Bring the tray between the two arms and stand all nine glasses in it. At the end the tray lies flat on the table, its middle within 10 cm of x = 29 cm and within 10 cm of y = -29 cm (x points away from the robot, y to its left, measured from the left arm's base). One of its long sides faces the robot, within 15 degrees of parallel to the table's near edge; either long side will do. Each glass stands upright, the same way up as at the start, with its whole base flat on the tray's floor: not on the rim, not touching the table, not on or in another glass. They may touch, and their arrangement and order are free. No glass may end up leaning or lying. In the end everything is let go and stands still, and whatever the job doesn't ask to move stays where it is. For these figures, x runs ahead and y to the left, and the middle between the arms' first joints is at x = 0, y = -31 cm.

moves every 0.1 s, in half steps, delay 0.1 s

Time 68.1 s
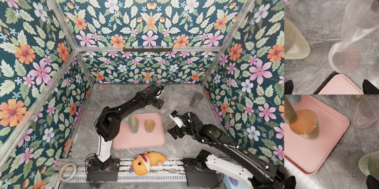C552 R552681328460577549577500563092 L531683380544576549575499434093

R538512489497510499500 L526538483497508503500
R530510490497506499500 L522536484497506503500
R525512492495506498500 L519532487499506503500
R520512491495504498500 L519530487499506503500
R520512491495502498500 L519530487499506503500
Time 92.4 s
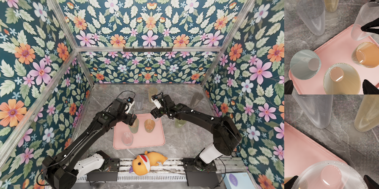C552 R525692365460578549578500563083 L481671345534576556586500448093

R494508506
R494506506
R494506506
R495508504
R495506504
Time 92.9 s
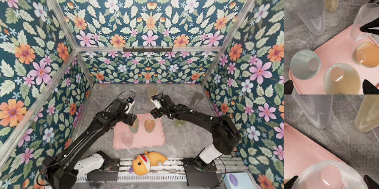C552 R525692366460577549578500563083 L481671345534576556586500448093

R497504503
hold
hold
hold
hold
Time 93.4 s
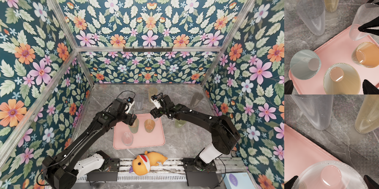C552 R524692366459577550577500563083 L481671345534576556586500448093

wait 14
R501502497499500498514 L505502520
R501502497499500498511 L511506538500496500500
R502500499499500498507 L516506558
R503492501 L519504568502496499500
R506468498 L518500572506496498500
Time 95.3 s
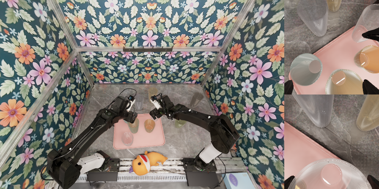C552 R525694366460578548577500564092 L482673351531578554587500451093

R508446493 L520498571506496498500
R513424487 L522498571506496498500
R513398489508500506500 L522498571506496498500
R517392488508502506500 L521498573506496498500
R521400487506502504500 L518502572505496496500
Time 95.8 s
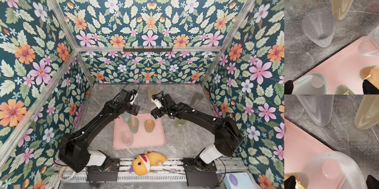C552 R526685364460578548577500564092 L486675365529578555589500454093

R540424493503508501500 L518502572505496496500
R556442498500512500500 L518504570506496498500
R573462509502520499500 L518502566504496499500
R575470516503522501500 L519502561
R579476521505524502500 L512500540
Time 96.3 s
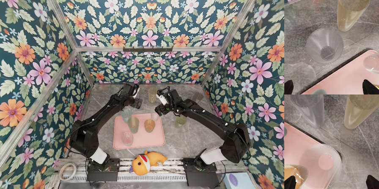C552 R536677364464578551582500558092 L489676378528577557590500456093

R588486523504526501500 L505500521
R593494523503528501500 L503502508
R571496516503522501500 L502500506
R568494515503520501500 L502500506
R573492515503522501500 L502500506
